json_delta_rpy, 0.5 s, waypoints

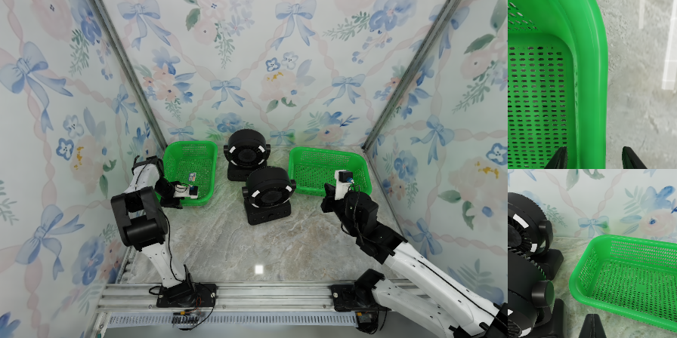R 298 -183 269, 94 18 -29, 17 -98 -5, 0. L 334 383 93, 5 -25 -97, -100 -3 -5, 43. Camera -114 76 882, 63 0 -78, 0 -100 0

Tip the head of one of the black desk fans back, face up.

{"right": {"position": {"x": -23.2, "y": 61.5, "z": -13.1}, "rotation": {"roll": -11.0, "pitch": 6.5, "yaw": 6.9}}, "left": {"position": {"x": -1.6, "y": -22.1, "z": 48.5}, "rotation": {"roll": -6.4, "pitch": 0.0, "yaw": 0.9}, "grip": 0.49}}
